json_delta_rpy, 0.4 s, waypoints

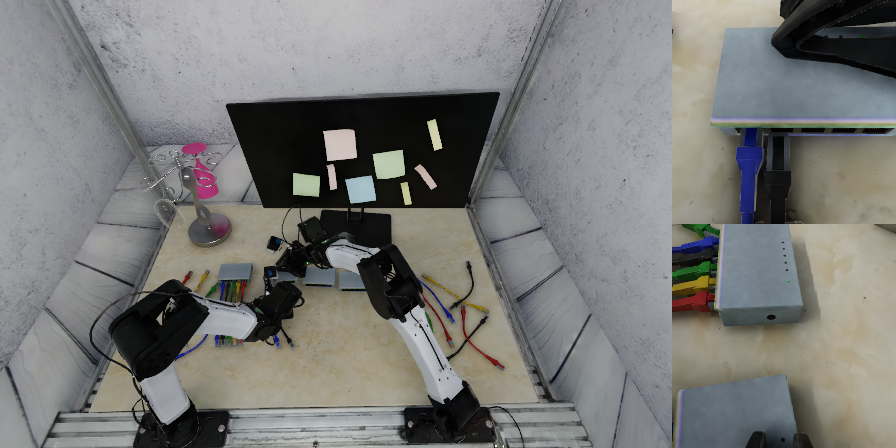R 434 127 38, 10 80 -59, 100 -8 5, 11. L 332 129 19, 74 9 -67, 11 -99 -1, 5. Camera -146 -47 877, 67 -1 -74, -1 -100 -1

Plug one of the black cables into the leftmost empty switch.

{"right": {"position": {"x": -8.6, "y": -3.8, "z": -12.6}, "rotation": {"roll": -1.9, "pitch": 3.0, "yaw": 0.4}}, "left": {"position": {"x": 2.9, "y": -1.2, "z": 2.9}, "rotation": {"roll": -0.3, "pitch": -0.3, "yaw": 0.1}, "grip": 0.00}}
